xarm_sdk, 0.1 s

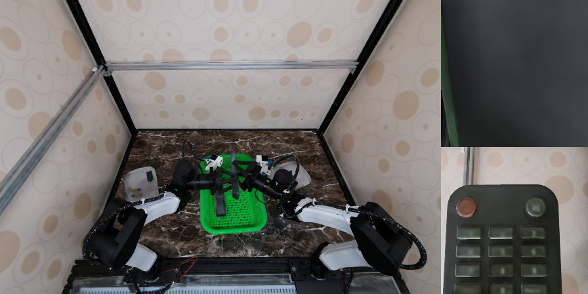R 297 -3 249, 56 83 1, 1 0 -100, 72. L 245 5 250, 1 -100 1, -1 1 100, 47. Camera -129 65 881, 65 -1 -76, -1 -100 1
right.set_servo_cartesian([297.0, -3.2, 248.8, -89.6, -0.1, -34.2])
right.set_gripper_position(656)
left.set_servo_cartesian([244.8, 4.7, 250.2, 89.4, -0.3, 0.7])
left.set_gripper_position(430)

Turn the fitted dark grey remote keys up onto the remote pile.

right.set_servo_cartesian([297.0, -3.2, 250.6, -89.8, 0.2, -33.9])
right.set_gripper_position(618)
left.set_gripper_position(25)
